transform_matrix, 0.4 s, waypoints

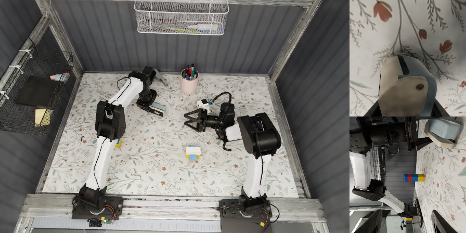R 358 -61 117, 11 99 -5, 3 -6 -100, 66. L 499 134 27, 13 -7 -99, 92 -37 15, 54. Camera -155 -9 940, 54 1 -84, 2 -100 1
right matrix: 0.994 0.028 0.109 0.358 -0.107 -0.058 0.993 -0.061 0.034 -0.998 -0.055 0.117; gripper: 0.066
left matrix: 0.380 0.916 0.129 0.499 0.925 -0.374 -0.070 0.134 -0.016 0.146 -0.989 0.027; gripper: 0.054

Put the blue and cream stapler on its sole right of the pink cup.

right matrix: 0.993 0.027 0.113 0.358 -0.112 -0.061 0.992 -0.061 0.034 -0.998 -0.058 0.118; gripper: 0.065
left matrix: 0.374 0.925 0.070 0.484 0.928 -0.372 -0.030 0.140 -0.002 0.076 -0.997 0.019; gripper: 0.044
